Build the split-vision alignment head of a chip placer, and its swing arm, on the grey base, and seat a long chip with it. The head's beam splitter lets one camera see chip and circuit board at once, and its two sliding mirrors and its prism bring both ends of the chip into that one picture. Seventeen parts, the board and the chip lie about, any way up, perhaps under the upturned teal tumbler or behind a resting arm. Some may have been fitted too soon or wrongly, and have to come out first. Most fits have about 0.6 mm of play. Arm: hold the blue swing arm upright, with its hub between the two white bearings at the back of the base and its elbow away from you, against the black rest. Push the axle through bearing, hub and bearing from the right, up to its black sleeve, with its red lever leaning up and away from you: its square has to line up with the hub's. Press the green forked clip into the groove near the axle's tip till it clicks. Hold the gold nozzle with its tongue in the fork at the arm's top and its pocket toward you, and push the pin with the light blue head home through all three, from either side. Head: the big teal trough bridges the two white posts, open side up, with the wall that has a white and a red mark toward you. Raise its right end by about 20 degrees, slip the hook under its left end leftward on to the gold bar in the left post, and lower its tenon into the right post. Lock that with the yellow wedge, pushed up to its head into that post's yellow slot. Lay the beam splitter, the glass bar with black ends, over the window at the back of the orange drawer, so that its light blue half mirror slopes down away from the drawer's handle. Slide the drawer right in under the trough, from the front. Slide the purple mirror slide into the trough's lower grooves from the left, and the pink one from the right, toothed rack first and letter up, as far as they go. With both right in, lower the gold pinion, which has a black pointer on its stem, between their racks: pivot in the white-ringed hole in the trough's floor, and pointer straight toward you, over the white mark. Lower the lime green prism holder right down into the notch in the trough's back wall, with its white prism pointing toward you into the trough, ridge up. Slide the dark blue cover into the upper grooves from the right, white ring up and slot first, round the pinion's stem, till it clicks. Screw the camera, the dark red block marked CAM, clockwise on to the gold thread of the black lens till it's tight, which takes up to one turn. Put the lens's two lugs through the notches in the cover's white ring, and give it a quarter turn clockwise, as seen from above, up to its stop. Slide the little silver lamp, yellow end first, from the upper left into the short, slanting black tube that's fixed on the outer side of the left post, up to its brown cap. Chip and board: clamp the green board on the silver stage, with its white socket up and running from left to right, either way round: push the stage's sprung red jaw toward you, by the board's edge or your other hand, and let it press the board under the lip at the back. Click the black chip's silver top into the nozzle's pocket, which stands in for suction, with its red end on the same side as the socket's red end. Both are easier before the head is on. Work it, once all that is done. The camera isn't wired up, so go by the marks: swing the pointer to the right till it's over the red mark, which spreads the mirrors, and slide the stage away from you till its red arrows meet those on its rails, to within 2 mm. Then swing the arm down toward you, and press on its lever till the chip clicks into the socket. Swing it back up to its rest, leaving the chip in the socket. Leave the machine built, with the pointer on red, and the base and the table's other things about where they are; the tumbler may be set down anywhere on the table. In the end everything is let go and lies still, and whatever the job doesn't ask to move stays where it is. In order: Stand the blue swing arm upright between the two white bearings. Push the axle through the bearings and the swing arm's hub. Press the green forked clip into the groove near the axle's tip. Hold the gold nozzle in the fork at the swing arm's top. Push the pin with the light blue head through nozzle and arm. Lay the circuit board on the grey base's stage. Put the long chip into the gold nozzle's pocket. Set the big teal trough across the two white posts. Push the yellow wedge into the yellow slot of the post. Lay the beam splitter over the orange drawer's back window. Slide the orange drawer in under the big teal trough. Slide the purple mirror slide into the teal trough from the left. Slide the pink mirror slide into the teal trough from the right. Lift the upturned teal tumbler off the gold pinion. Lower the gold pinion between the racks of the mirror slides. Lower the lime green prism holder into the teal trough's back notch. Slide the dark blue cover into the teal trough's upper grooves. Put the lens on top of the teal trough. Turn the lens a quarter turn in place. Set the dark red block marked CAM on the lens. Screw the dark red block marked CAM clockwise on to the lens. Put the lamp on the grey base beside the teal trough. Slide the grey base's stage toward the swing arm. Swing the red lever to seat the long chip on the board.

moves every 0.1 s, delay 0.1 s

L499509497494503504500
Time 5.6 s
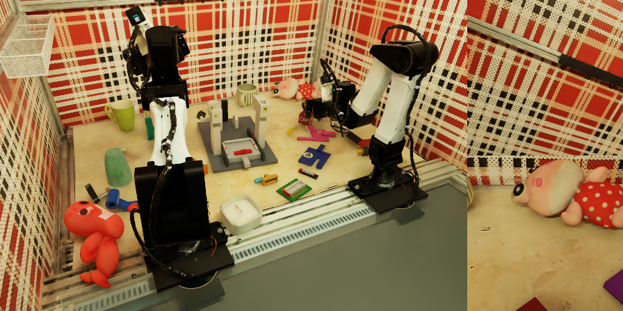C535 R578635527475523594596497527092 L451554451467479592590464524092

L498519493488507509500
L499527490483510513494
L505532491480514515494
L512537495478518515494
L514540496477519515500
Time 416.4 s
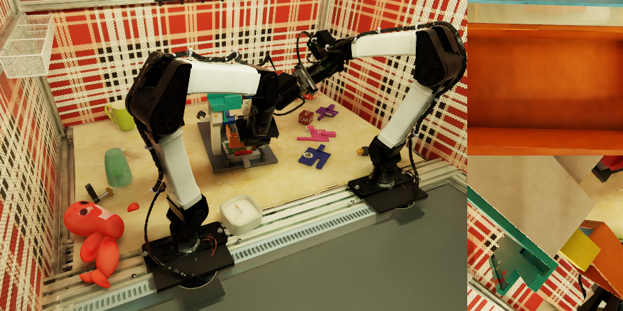C535 R537605478414546479549565441017 L514627438491590543598500521018

L498483514507496503490
L495484516507496503490
L495484519507497503490
L495484520507497503490
L495484521507497503490
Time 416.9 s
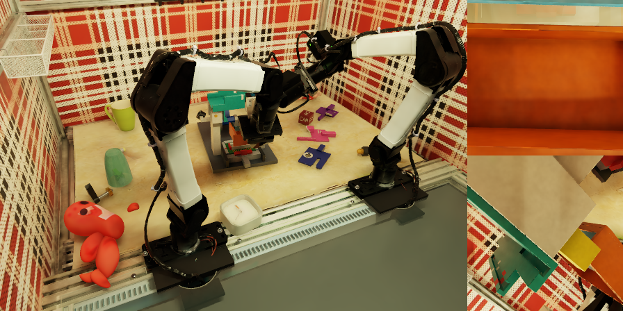C535 R537605478414546479549565441017 L516626439491590543598500522018

L496484521507498503490
L497485518507498503490
L497485515507498502490
L497486514507498502490
L497485513507498502490
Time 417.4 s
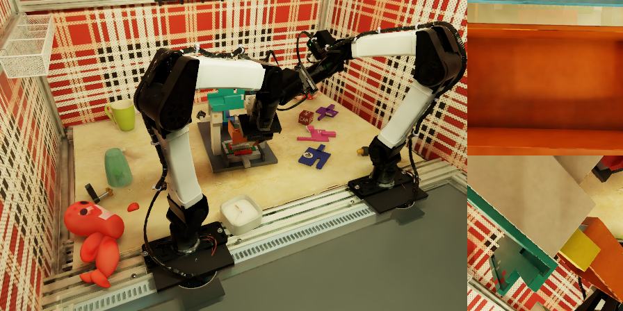C535 R537605478414546479549565441017 L515625442489590542597501523018

L498485513507498502490
L498485513507498502490
L497487512506498502490
L495492508504499503490
L496497504502499502490
L498500501
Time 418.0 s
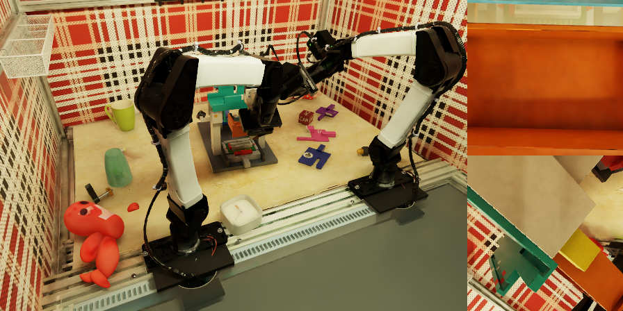C535 R537605478414546479549565441017 L515622445488587548597500524018

hold
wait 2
L499500499499500501490
L499499500499500502490
hold
L499499501
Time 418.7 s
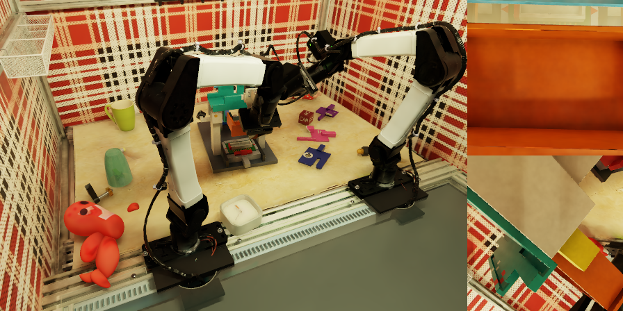C535 R537605478414546479549564441017 L515622445486587547597502524018

L499499501
hold
L499499502
L499499502
L499499502
L500500502
L500500502
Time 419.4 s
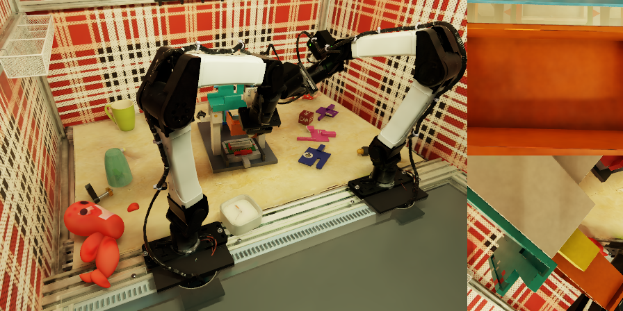C535 R537605478414546479549564441017 L514622446486587547597503524018

L500500502
L500499503
L500499503
L501499503
L501500502
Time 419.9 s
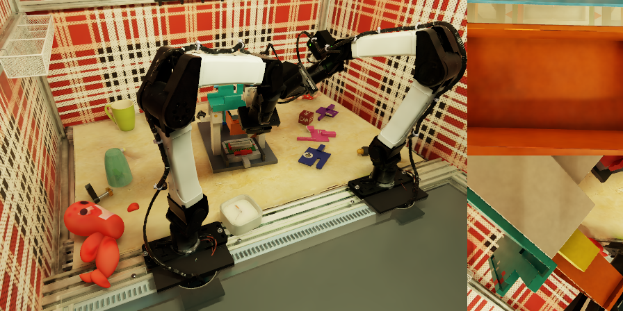C535 R537605478414546479549564441017 L513621447485587547597503524018

L501500502
L501500503
L501500503
L502500503
L502500503
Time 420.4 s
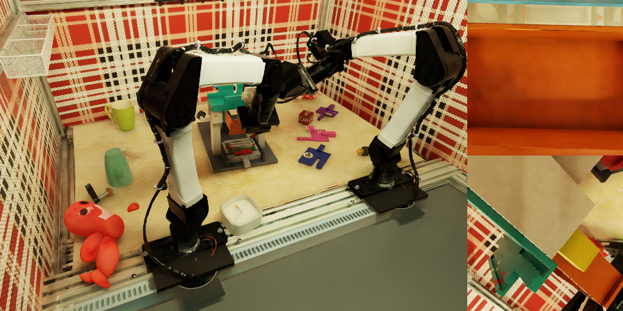C535 R537605478414546479549564441017 L513622447485587547597504524018

L503500503
L502499503
L502499504
L502499504
L502500505
L501499505
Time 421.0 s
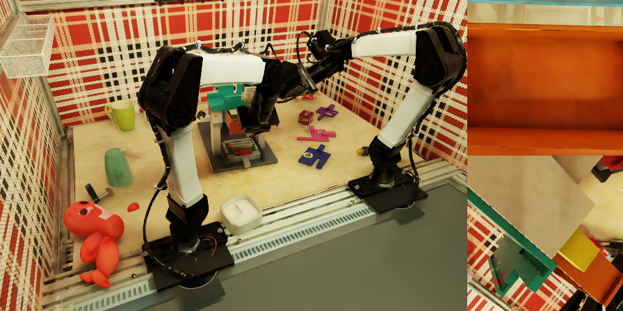C535 R537605478414546479549564441017 L513622448485587547597504524018

L501499506
L501499506
L501499505
L501500505
L501500505
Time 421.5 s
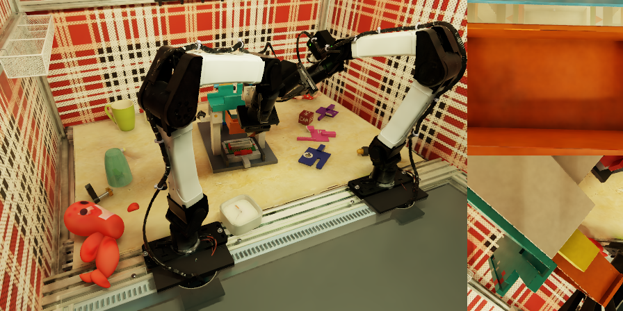C535 R537605478414546479549564441017 L513621448486588546597503524017

L501500505
L501500504
L501500504
L501500504
L501500503
L501500503
L501500503
L501500503
L501500503
L501500503
L501500503
L501500503
L501500503
L502500502
L503501502503501499490
L503500502
L502500503503500499490
L501500503
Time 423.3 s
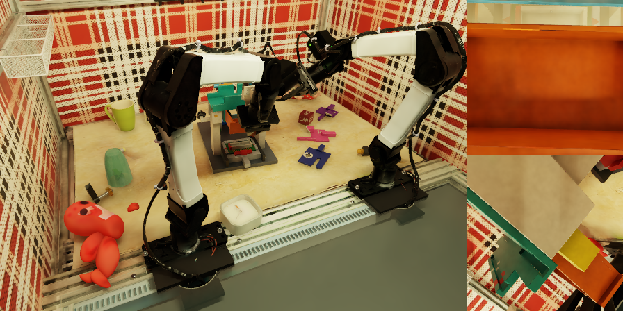C535 R537605478414546479549564441017 L513621448487588546597502525017

L500500504
L500500504
L499500504
hold
L499499497
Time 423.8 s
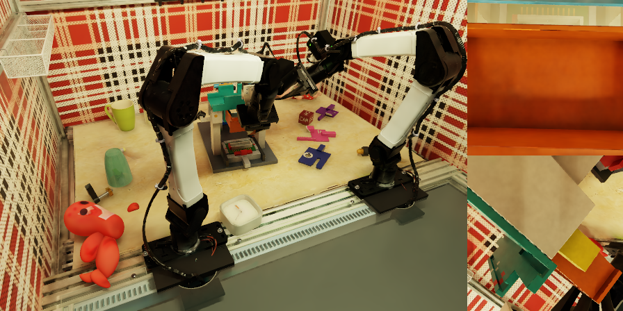C535 R537605478414546479549564441017 L513622451487587548597501525018

L499499497
L499499498
L499499498
L499499498
L499499498
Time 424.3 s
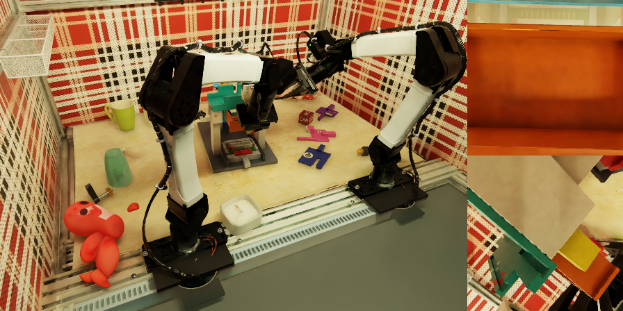C535 R537605478414546479549564441017 L513622452487587548597501525018

L500498498
L500498498
L500498498
L500498497
L500498496
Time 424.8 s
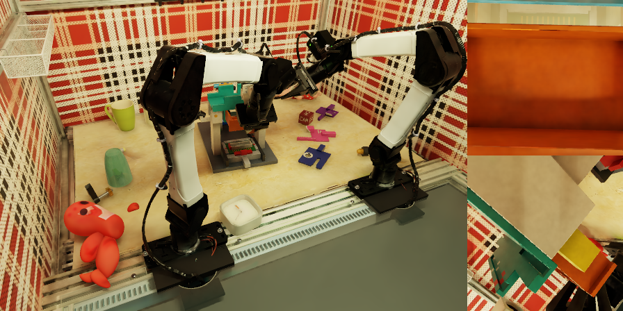C535 R537605478414546479549564441017 L513622453487587548597501525018

L501497495
L501497494
L501498494
L501498494
L500498495
L499498495
L499498495
L499498496
L498498496
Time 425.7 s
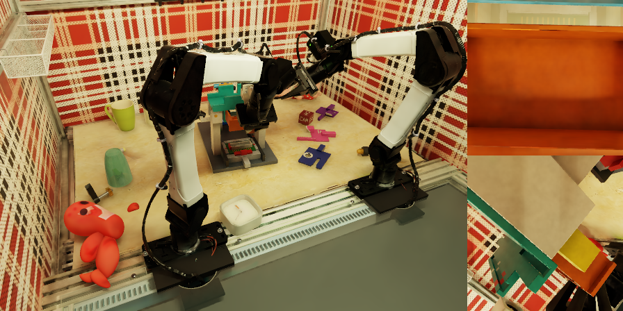C535 R537605478414546479549564441017 L513622453487586548597501525018

L498498497
L498498498
L498498498
L498498498
L499498499
L499499499
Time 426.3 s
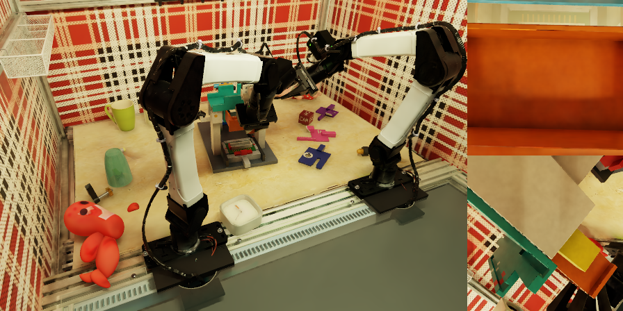C535 R537605478414546479549564441017 L513622452487587548597501525018

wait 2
L498499501
L498500503
L498499504
L498500505
L499499506
L498499508
L497499510
L497499513
L497499515
L496499518
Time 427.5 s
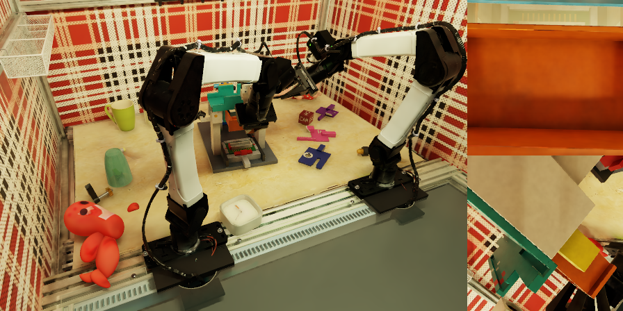C535 R537605478414546479549564441017 L512622453488587547597501524017

L496500520
L495500522
L495501524502498502490
L495501526502498502490
L495501527503498502490
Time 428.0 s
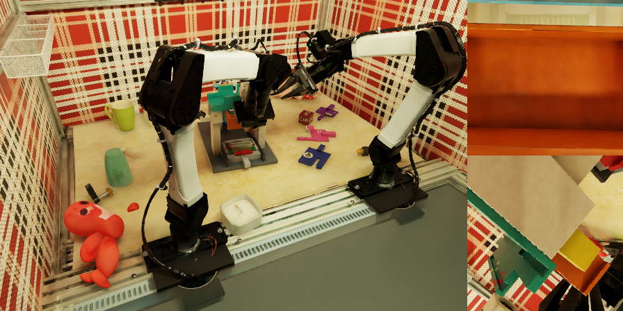C535 R537605478414546479549564441017 L512621454489588546597500523018

L494501528503498502490
L494501532503498502490
L493501535504498502490
L492501538505498503490
L491501541506498503490
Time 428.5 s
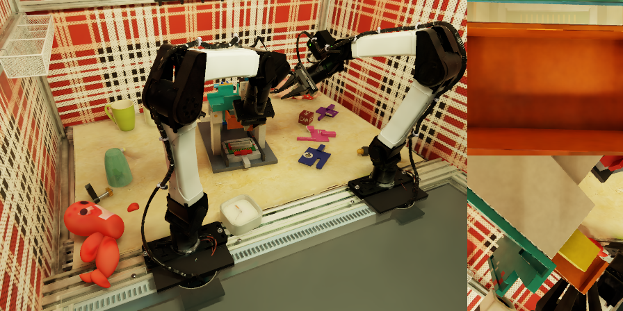C535 R537605478414546479549564441017 L512621455490590542597500523018

L490501545507498503490
L489501547509498504490
L489501548510498504490
L489501549511498504490
L489500549511497504490
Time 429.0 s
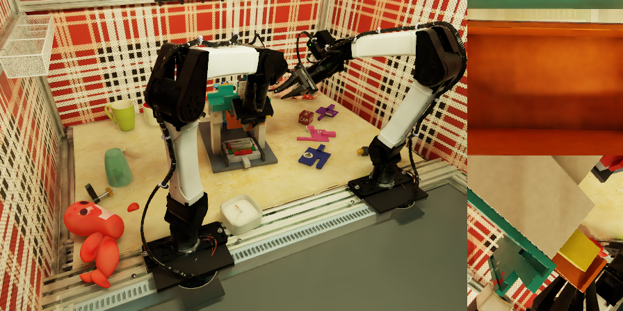C535 R537605478414546479549564441017 L511622457491592539598500522018

L491499544511497504490
L491499545511497504490
L491500545511497504490
L490500545512497504490
L490499545512497504490
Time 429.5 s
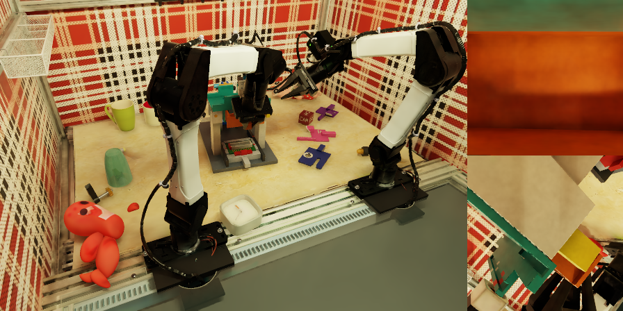C535 R537605478414546479549564441017 L511621457491592539597500522017

L490499546513497504490
L490498547513497504490
L490497548514496504490
L490498548514496504490
L490497548514496504490
L490498548514496504490
L490498548514496504490
L490498548514496504490
L490498548514496504490
L490497548514496504490
L490497548514496504490
L490498548514496504490
L490497548514496504490
L490497548514496504490
L490498548514496504490
L490498548514496504490
L490498548514496504490
L490497548514496504490
L500500500500500500490
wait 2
L499500502
L499500502500500500517
L499500502500500500517
L499500502500500500515
L503506500497501499500
L505512498495501498500
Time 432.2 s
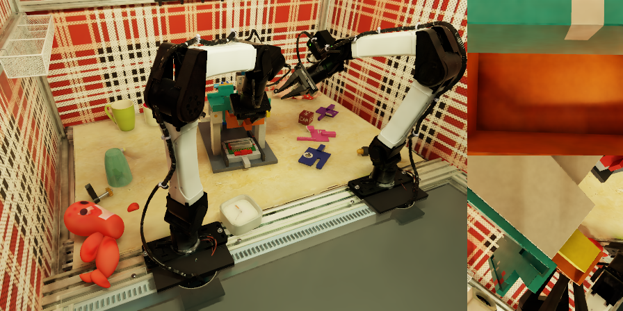C535 R537605478414546479549564441017 L509618458489590543597501524033

L506513497495501499500
L506512497495502499500
L505511497495501499500
L504508497496501499500
L502505497
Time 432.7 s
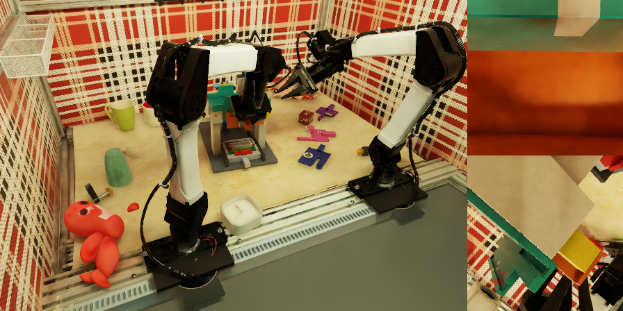C535 R537605478414546479549564441017 L510620458490591540597501523033

L500502498
hold
hold
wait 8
L500500500507500503500
L501499501514500505500
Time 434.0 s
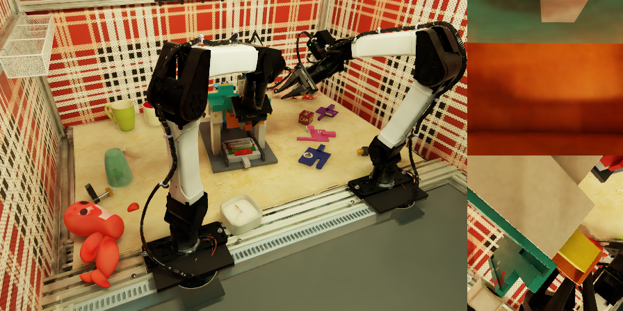C535 R537605478414546479549564441017 L510622458490592539597501523033

L501496504520499506496
L504487509526499504500
L503483514529497503500
L502482515530496503500
L501481517524496501500
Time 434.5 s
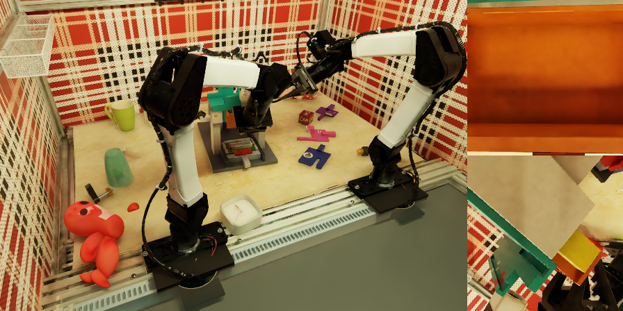C535 R537605478414546479549564441017 L510625456483582555598506521030

L500480517518496499500
L500480517513496498500
L500484514510497498500
L499487513508498498500
L498488513506498498500
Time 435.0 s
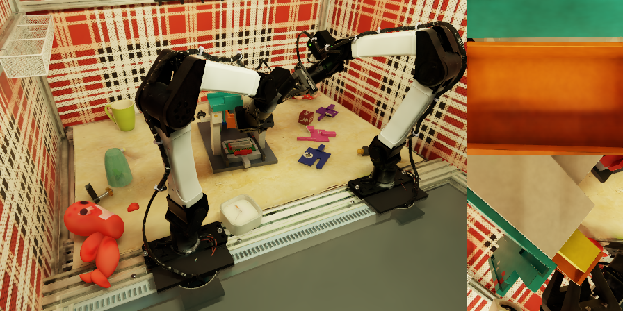C535 R537605478414546479549564441017 L510623460481573565597504524030

L498489514505499498500
L498490514505499499500
L499490516505499498500
L500490518505500498500
L501491519504500498500
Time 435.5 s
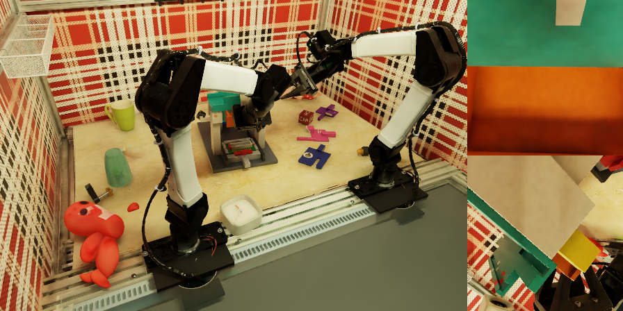C535 R537605478414546479549564441017 L509623462481573566597504524030

L501491520504500498500
L501490520504499499500
L500490520504499498500
L501489518505499498500
L501489516505500498500
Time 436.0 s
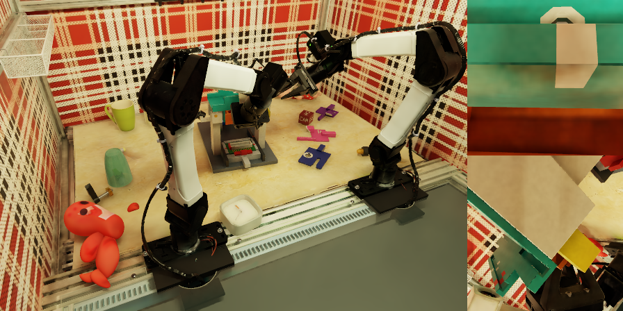C535 R537605478414546479549564441017 L507623466481573566597504524030

L502489515505500499500
L502489514504499498500
L502489513504499498500
L502489512504499498500
L502489512505499498500
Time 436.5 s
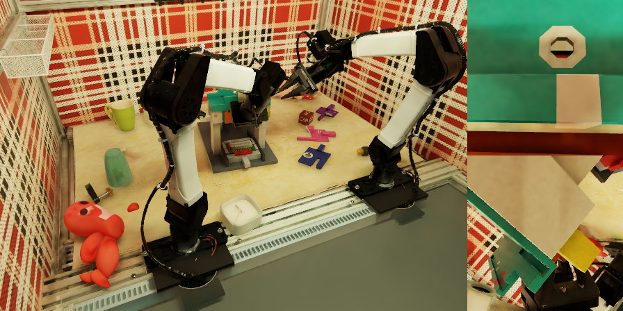C535 R537605478414546479549564441017 L507623468481573566597504524030

L502488513505499498500
L502488514505499498500
L501487515506498498500
L502486515506498498500
L502486515507498498500
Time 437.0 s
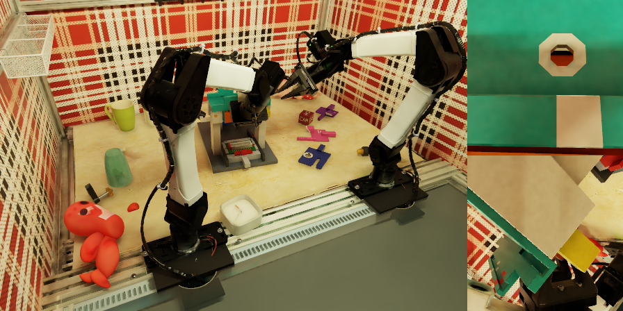C535 R537605478414546479549564441017 L507623469481573566597504524030

L502486514507498498500
L502486513507498498500
L502486512506498498500
L502486512506498498500
L502486512506498498500
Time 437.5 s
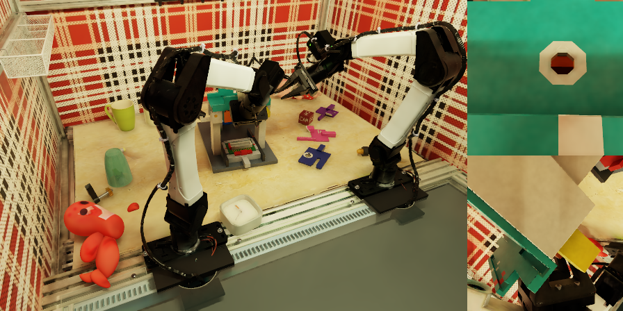C535 R537605478414546479549564441017 L507623469481572566597503524030

L502487511506499498500
L502490508505499499500
L501493505504499499500
L501493505504499499500
L501493505504499499500
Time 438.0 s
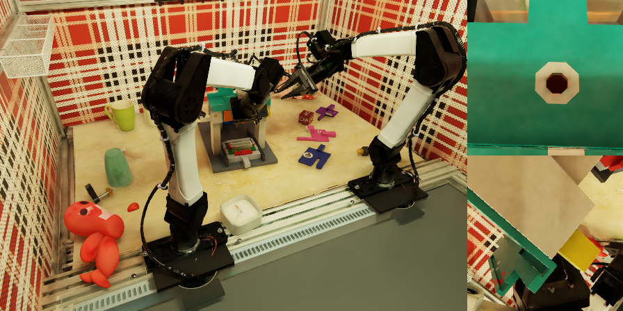C535 R537605478414546479549564441017 L507621471481571568597503525030

L501493505503499499500
L502494505503499499500
L501494505503499499500
L501494505503499499500
L501494504503499499500
L501494504503499499500
L501494504503500499500
L501494504503500499500
L501494504503500499500
L501494504503499499500
L501495504503499499500
L501495504503499499500
R509505512501500496500 L503492499503499499500
R517510523502501492500 L505490494503500499500
R524514532502501489500 L506488489503500498500
R527516531504500487509 L506488480
